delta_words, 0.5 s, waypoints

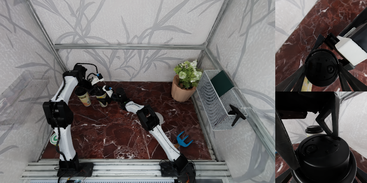R -282 764 609, -97 1 26, 26 1 97, 94. L -288 704 607, 50 82 28, 50 -1 -86, 73. Camera 894, 0 77 64, 100 0 0

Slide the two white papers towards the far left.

R right 49 down 5 near 17 tipnear 1 tipright 1 open 1 L down 1 near 1 tipnear 1 tipleft 1 open 12
